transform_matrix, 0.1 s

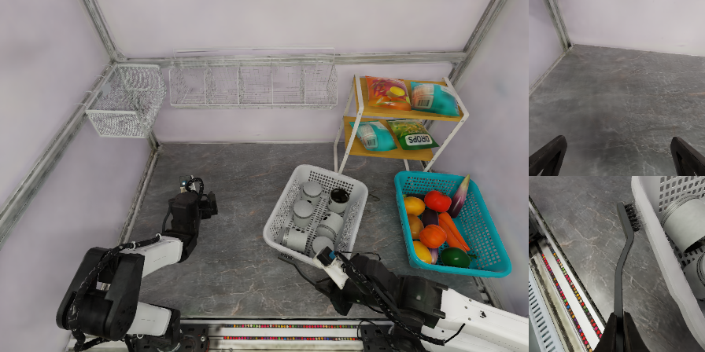R 107 -93 116, 31 64 -70, 77 -60 -21, 8. L 388 280 121, 91 12 -41, 14 -99 1, 93. Camera -120 39 852, 63 2 -78, 1 -100 -2
right matrix: 0.560 0.768 0.310 0.107 0.472 -0.603 0.643 -0.093 0.681 -0.214 -0.700 0.116; gripper: 0.008
left matrix: 0.402 0.138 0.905 0.388 0.069 -0.990 0.120 0.280 0.913 0.014 -0.408 0.121; gripper: 0.093

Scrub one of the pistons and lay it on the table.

right matrix: 0.585 0.741 0.331 0.116 0.347 -0.597 0.723 -0.086 0.733 -0.308 -0.606 0.153; gripper: 0.000
left matrix: 0.449 0.141 0.882 0.387 0.068 -0.990 0.123 0.256 0.891 0.005 -0.455 0.126
